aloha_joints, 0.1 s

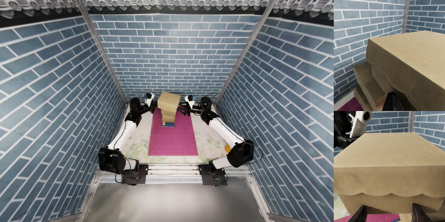R joints 20 86 75 0 -52 -6, 358 -38 363, 31 95 -10, 95 -31 -3, 56. L joints -10 78 69 3 42 3, 393 124 371, 61 -79 -8, -79 -62 3, 2. Camera -123 62 884, 64 -1 -76, 0 -100 1
[-0.183, 1.370, 1.206, 0.055, 0.734, 0.050, 0.02, 0.344, 1.494, 1.309, 0.008, -0.913, -0.110, 0.59]

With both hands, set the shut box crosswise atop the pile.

[-0.172, 1.519, 1.347, 0.099, 0.795, 0.069, 0.01, 0.319, 1.601, 1.423, 0.062, -0.948, -0.108, 0.60]
